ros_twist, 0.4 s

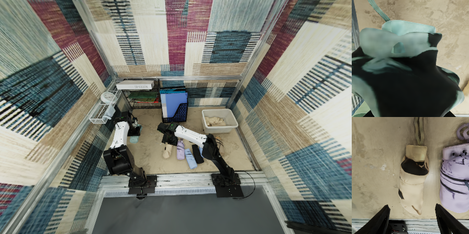R 247 109 105, 3 13 -99, -22 -97 -13, 70. L 309 379 155, 19 0 -98, 1 -100 0, 46. Camera -112 59 889, 63 -1 -78, -2 -100 -1

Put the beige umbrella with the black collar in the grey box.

right_twist: {linear: {x: -0.011, y: 0.026, z: -0.009}, angular: {x: 0.02, y: 0.02, z: -0.10}}
right_gripper: {position: 0.070}
left_twist: {linear: {x: 0.000, y: 0.000, z: 0.000}, angular: {x: 0.00, y: 0.00, z: 0.00}}
left_gripper: {position: 0.033}
